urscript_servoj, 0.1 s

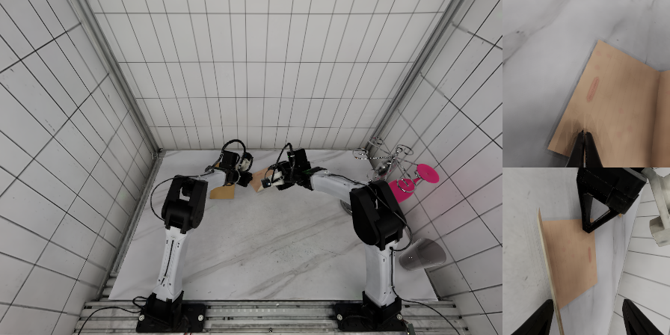R joints 23 123 87 -7 -15 -90, 505 -42 88, 53 50 -68, 65 27 71, 64. L joints -17 139 99 -10 25 6, 542 62 15, 42 -58 -70, -60 -75 27, 0. Camera -51 59 800, 65 0 -76, -1 -100 0
servoj([0.4001, 2.1533, 1.5185, -0.1272, -0.2569, -1.5633]) # right
rq_move(81) # right
servoj([-0.2972, 2.4281, 1.7234, -0.1687, 0.4300, 0.1055]) # left
rq_move(255) # left

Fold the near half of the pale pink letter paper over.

servoj([0.3502, 2.3014, 1.7073, -0.1568, -0.4437, -1.6325]) # right
rq_move(79) # right
servoj([-0.2932, 2.4423, 1.7330, -0.1698, 0.4290, 0.1060]) # left
